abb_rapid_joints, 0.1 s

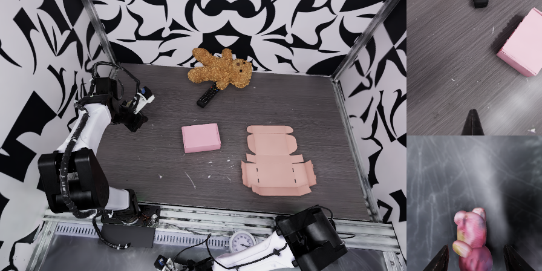R joints 116 116 76 -29 1 51, -192 97 22, -14 31 -94, 88 -39 -26, 61. L joints 11 79 59 -46 27 47, 319 293 148, 42 -38 -83, -65 -76 2, 0. Camera -120 46 840, 49 3 -87, 8 -100 1
T_ROB_R: MoveAbsJ [115.8,116.3,75.6,-29.0,1.0,51.2], vmax, fine, tool0;
T_ROB_R: g_MoveTo 60.9;
T_ROB_L: MoveAbsJ [11.2,79.3,59.1,-46.1,26.9,46.8], vmax, fine, tool0;
T_ROB_L: g_MoveTo 0.0;

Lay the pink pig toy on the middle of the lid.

T_ROB_R: MoveAbsJ [115.9,116.7,75.4,-27.4,0.9,50.3], vmax, fine, tool0;
T_ROB_R: g_MoveTo 58.5;
